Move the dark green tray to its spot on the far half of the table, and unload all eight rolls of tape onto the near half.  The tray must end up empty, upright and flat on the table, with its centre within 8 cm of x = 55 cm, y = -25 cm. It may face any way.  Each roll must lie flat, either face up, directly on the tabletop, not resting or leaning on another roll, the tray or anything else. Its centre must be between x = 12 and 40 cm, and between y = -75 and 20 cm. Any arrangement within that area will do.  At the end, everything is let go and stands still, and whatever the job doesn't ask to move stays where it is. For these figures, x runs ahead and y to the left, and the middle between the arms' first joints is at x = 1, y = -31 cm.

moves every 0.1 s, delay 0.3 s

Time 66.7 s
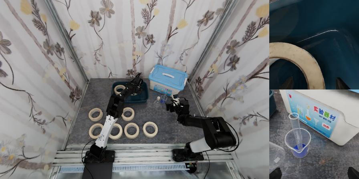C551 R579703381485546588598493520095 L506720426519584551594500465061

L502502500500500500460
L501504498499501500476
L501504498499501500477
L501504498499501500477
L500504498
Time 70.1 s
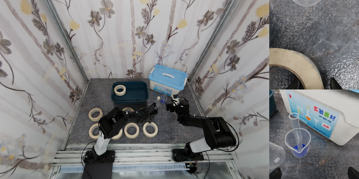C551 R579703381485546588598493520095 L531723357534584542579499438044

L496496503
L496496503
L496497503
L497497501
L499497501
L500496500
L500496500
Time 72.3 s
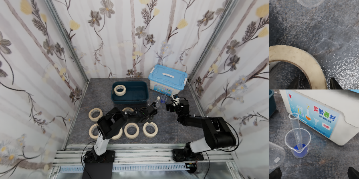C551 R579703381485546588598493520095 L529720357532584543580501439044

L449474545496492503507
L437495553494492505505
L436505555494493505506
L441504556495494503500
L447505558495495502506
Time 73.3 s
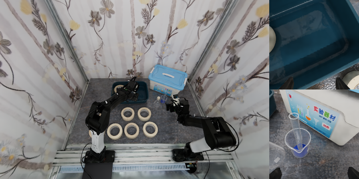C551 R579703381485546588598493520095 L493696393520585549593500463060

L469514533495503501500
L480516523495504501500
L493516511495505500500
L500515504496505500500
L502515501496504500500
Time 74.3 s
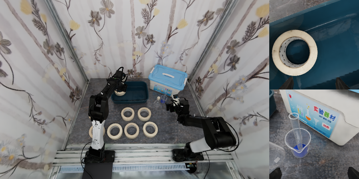C551 R579703381485546588598493520095 L471697414515587547595501469060

L499502501
L499499501
L500499501
hold
hold
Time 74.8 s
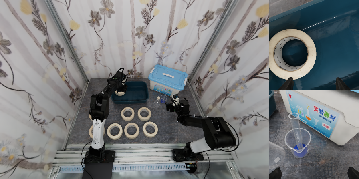C551 R579703381485546588598493520095 L471701415517588544594499466060

hold
hold
hold
hold
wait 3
L500507503
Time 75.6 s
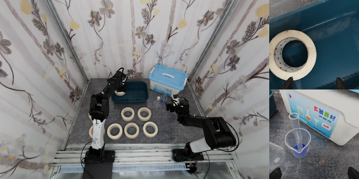C551 R579703381485546588598493520095 L471700415517588545594499466060

L501514507
L502528514
L504542520
L504546524
L504542525
L504527522
L503515520503500500500
L502504514503500500500
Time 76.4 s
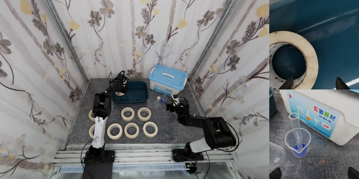C551 R579703381485546588598493520095 L472714420516589543594499466060

L501501509
L500501504
L500501504
L499501504
L500501504501500500460
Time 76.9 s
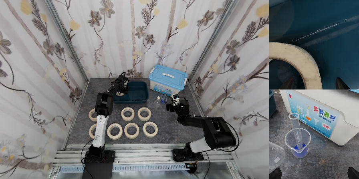C551 R579703381485546588598493520095 L473720424517588544594499466060

L499503502500500500460
L499504501500500500460
L500504499499500500477
L500504499499500500478
L500504499499500500478
L499493497
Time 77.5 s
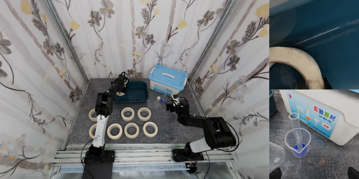C551 R579703381485546588598493520095 L473719426517587545594499466023

L499483495
L497458486
L495434478
L492412463
L491392453504501499490
L488396438507502499490
L485416423506502499490
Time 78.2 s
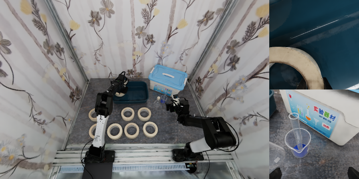C551 R579703381485546588598493520095 L472717421516590540594499466023

L482450411503502500490
L482472410502502500490
L483488413503503500490
L484492418506503499490
L488511434509503498490
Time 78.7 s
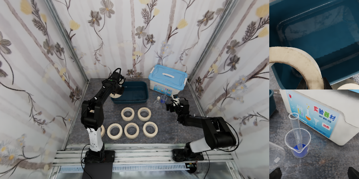C551 R579703381485546588598493520095 L467690394517590541594498466023

L491529448509503498490
L496546470509502498490
L500551486509502498490
L503537502511501498490
L505523513513501497490
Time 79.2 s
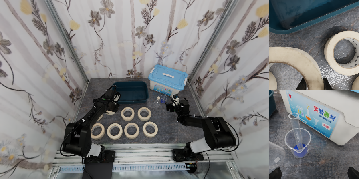C551 R579703381485546588598493520095 L460701361516592537593498464023

L506511518513501498490
L505506515511501498490
L504503511509501498490
L503504508508501499490
L502504504506501499523
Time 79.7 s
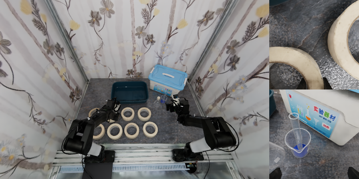C551 R579703381485546588598493520095 L459719356518591538593497463023

L501504500504501500523
L501503498502501500520
L500500497
L500498498
L500498497
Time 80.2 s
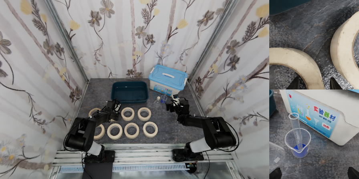C551 R579703381485546588598493520095 L460722359518588543593499463044

L500498497
L500498497
L500497498
L501496499
L501496500
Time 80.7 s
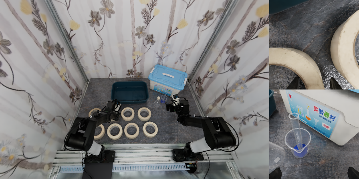C551 R579703381485546588598493520095 L460722359519588543593499463044

L501497500
hold
hold
hold
L500490500
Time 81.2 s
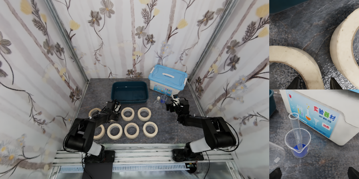C551 R579703381485546588598493520095 L460722359519588544593499462044

L500480500
L498458500500499500500
L497440502500498500500
L479435501499490500500
L460442495496483500500
L442463488492478501500
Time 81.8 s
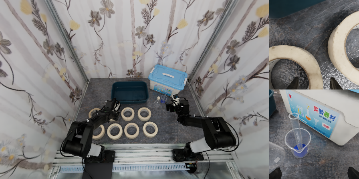C551 R579703381485546588598493520095 L460714359519587546593500463044

L438476484491478500500
L452487486492484500500
L466490489494490499500
L484493494496496499500
L494494497
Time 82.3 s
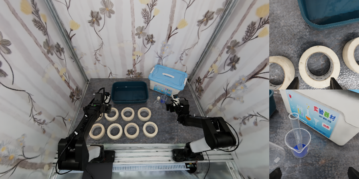C551 R579703381485546588598493520095 L443693360508585551599500483044

L500495499
L500494501
L500494502
L500494502
L500498501
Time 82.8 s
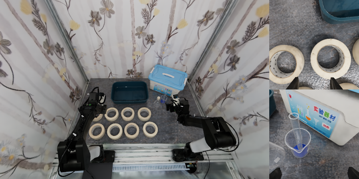C551 R579703381485546588598493520095 L436692358505588548599500490044

hold
hold
hold
hold
hold
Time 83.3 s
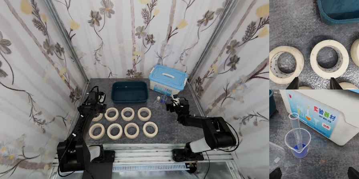C551 R579703381485546588598493520095 L437690358506587548599499489044

hold
hold
hold
hold
hold
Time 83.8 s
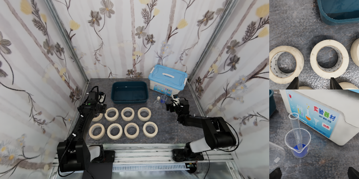C551 R579703381485546588598493520095 L437690358506587548599499489044

hold
hold
hold
hold
hold
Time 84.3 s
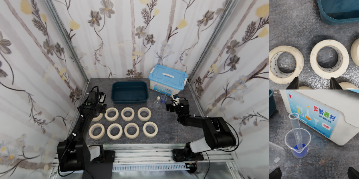C551 R579703381485546588598493520095 L437690358506588548599499489044

done
